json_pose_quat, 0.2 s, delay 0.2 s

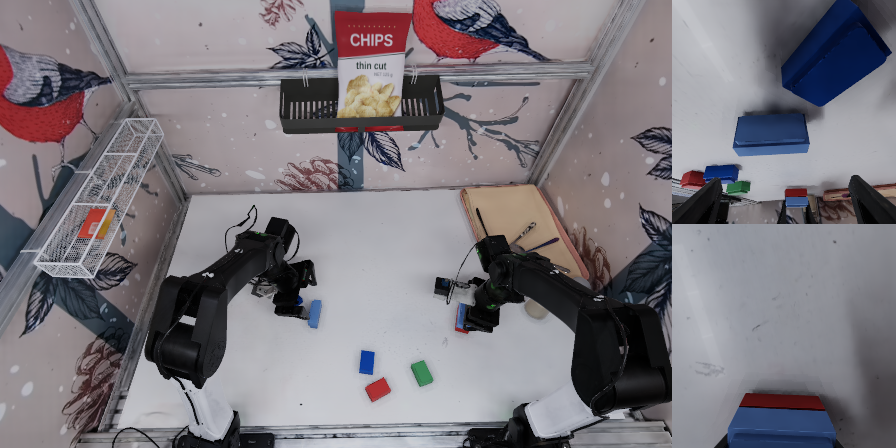R 275 -254 49, 9 16 -98, 95 -32 3, 63. L 313 137 72, -4 -45 -89, 98 -18 5, 87. Camera -121 61 885, 64 0 -77, -2 -100 -2
{"right": {"position": [0.275, -0.254, 0.049], "rotation": [0.040, -0.807, -0.583, -0.083], "gripper": 0.063}, "left": {"position": [0.313, 0.137, 0.072], "rotation": [0.166, 0.751, 0.618, -0.161], "gripper": 0.087}}

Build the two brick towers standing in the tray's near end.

{"right": {"position": [0.264, -0.256, 0.035], "rotation": [0.055, -0.812, -0.577, -0.062], "gripper": 0.028}, "left": {"position": [0.306, 0.141, 0.070], "rotation": [0.141, 0.741, 0.633, -0.173], "gripper": 0.088}}
